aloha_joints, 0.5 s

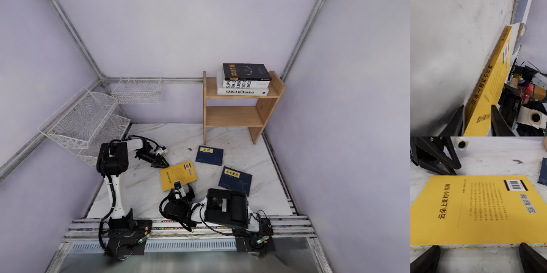R joints 81 118 49 22 54 40, 191 76 16, 87 27 -42, 31 -95 2, 89. L joints 3 132 86 -73 55 30, 331 180 21, -24 -84 -49, -8 -48 87, 26. Camera -56 -61 795, 63 -1 -77, -1 -100 1
[0.051, 2.310, 1.505, -1.278, 0.968, 0.530, 0.28, 1.410, 2.053, 0.849, 0.385, 0.943, 0.696, 0.97]

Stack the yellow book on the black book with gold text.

[0.037, 2.275, 1.473, -1.298, 0.928, 0.512, 0.28, 1.399, 2.057, 0.851, 0.403, 0.915, 0.675, 0.98]
